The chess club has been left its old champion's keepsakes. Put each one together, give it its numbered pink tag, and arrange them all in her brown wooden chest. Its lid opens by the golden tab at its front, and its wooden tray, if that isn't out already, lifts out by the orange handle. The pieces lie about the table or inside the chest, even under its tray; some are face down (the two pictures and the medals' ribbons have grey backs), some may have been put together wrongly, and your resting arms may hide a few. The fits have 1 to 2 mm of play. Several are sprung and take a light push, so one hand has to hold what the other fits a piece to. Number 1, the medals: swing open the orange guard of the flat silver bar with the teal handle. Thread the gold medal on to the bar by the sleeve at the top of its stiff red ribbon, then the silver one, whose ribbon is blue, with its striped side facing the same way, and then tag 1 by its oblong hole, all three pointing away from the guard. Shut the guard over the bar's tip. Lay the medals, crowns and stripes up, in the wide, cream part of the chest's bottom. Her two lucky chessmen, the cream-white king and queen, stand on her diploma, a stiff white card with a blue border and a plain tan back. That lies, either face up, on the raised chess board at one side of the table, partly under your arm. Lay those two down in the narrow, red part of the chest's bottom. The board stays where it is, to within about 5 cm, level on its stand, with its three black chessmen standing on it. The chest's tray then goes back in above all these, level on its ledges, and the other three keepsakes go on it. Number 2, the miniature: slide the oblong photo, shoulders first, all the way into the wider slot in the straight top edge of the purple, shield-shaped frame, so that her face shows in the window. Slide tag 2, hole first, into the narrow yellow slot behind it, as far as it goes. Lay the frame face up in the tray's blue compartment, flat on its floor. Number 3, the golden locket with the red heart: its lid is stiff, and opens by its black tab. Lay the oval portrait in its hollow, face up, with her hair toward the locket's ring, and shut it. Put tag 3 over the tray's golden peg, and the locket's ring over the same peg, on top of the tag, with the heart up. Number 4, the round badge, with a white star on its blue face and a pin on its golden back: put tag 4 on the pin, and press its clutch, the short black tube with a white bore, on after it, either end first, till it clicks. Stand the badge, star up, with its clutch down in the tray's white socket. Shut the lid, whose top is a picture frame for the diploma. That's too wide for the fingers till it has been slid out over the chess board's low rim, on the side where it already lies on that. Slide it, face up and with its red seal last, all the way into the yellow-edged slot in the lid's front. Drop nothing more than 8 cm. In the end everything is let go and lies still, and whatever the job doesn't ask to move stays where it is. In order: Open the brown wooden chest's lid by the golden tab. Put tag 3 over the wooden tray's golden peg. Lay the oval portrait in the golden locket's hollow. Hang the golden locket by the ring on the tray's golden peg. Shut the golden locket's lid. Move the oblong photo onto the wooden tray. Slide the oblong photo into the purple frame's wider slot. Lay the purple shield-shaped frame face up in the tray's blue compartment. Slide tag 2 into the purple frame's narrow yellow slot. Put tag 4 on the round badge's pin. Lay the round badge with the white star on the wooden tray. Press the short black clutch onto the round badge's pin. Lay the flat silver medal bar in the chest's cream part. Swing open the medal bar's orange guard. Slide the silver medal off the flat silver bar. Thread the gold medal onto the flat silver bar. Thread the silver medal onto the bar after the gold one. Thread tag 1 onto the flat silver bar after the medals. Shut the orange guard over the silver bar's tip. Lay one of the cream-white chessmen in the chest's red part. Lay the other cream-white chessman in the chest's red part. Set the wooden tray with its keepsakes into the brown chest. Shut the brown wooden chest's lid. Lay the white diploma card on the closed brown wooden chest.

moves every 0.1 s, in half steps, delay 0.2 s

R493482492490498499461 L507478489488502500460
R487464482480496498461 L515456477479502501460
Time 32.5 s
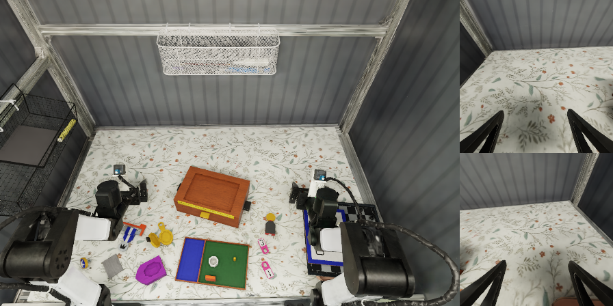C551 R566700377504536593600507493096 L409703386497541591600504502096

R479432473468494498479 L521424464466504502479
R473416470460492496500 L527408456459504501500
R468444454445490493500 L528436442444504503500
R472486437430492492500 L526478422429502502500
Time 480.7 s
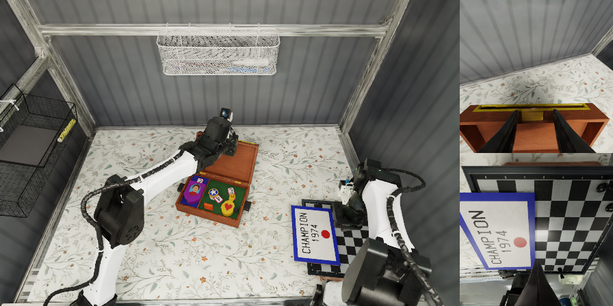C551 R582692332499600499599501489000 L498676414528552581595498469054

hold
L502498499500500500495
L502498499500500500495
L502500499500500500490
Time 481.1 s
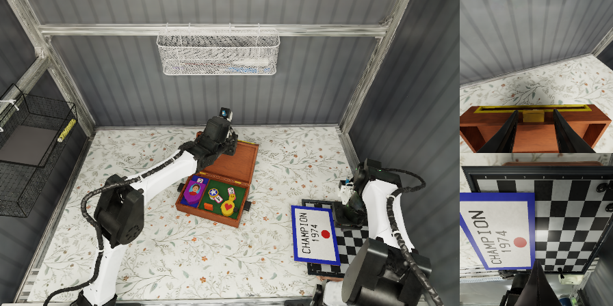C551 R582692332499600499599501489000 L498676414528551581595498469052

L502500499500500500490
L502500499500500500490
L502500499500500500490
L500500500500500500490
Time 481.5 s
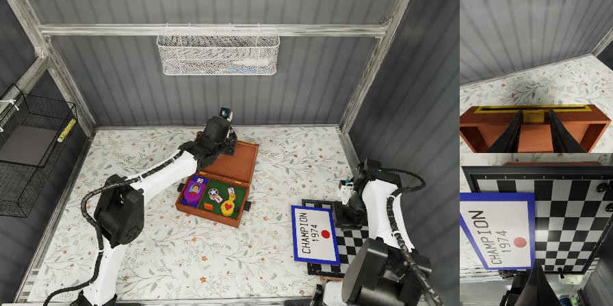C551 R582692332499600499599501489000 L498676414528551581595498469039

L502500499500500500490
L503498498500502500490
L502500499500500500490
L502500499500500500495
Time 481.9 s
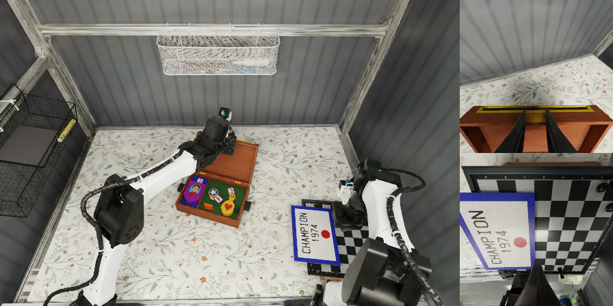C551 R582692332499600499599501489000 L497676415527551581595499469030

L502500499500500500495
L500498500500500500495
L500498500500500500505
hold
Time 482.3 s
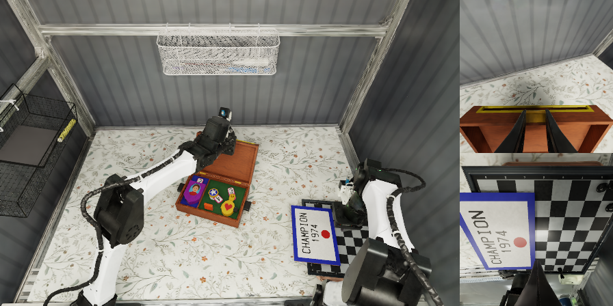C551 R582692332499600499599501489000 L497676415527551581595499469030

hold
L494488482
L489476465
L478466439
L471456415
L471458415
L469464409
L468470403
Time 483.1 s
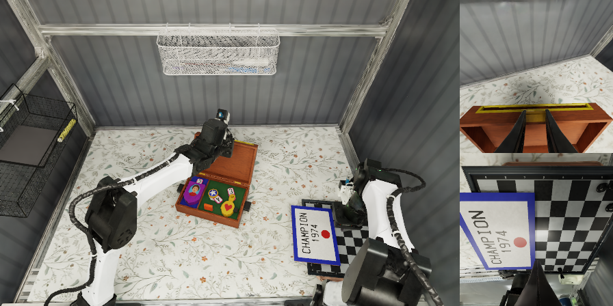C551 R582692332499600499599501489000 L495672408528550582595499468030

L470474411
L467482405
L466490404
L469494412
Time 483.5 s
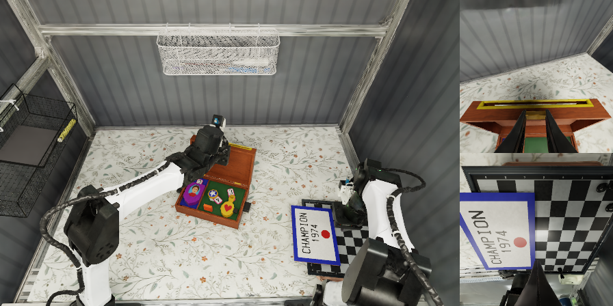C551 R582692332499600499599501489000 L492669399527549583595500469030

L468504407
L467512405
L471514415
L470524413494500501500
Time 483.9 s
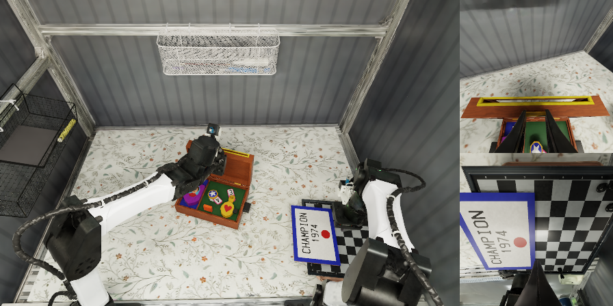C551 R582692332499600499599501489000 L488669387527549583595500469030

L470534413
L473534419494500501500
L472546417491498501500
L473556419493500500500
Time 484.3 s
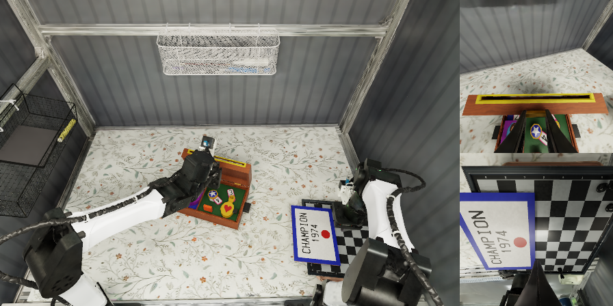C551 R582692332499600499599501489000 L485671377528548583595500469030

L474554425491500501500
L475568426489500502500
L476578428489500502500
L479576433489500502500
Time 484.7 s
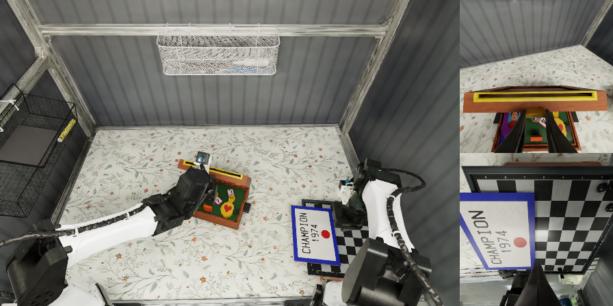C551 R582692332499600499599501489000 L482675369528547584595500469030

L477590434488500503500
L479602438486500504500
L480602440484500505500
L480618442481502507500
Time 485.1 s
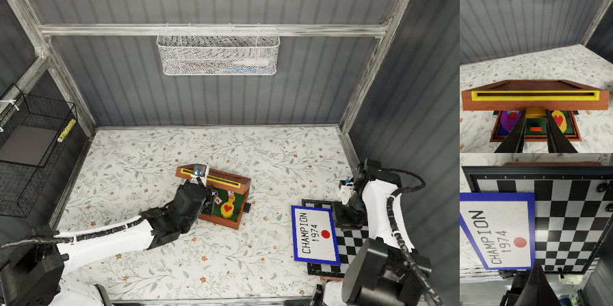C551 R582692332499600499599501489000 L480680363528543586595499470030

L482628446480504509500
L483626452478504511500
L485632455475504513500
L483632459475506513500
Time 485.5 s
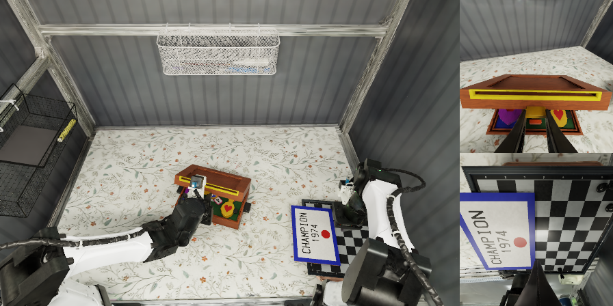C551 R582692332499600499599501489000 L480686359527539588596497472030

L482628462475506513500
L481610465476506510500
L485586474481504507500
L485568479483504503500
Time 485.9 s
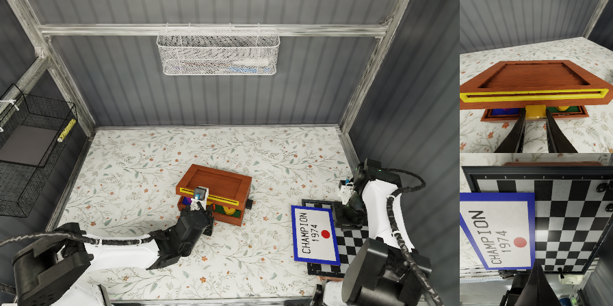C551 R582692332499600499599501489000 L480698356527544586595501470030

L486566480485504502500
L488562479485504502500
L489562481485502502500
L489558481487502501500
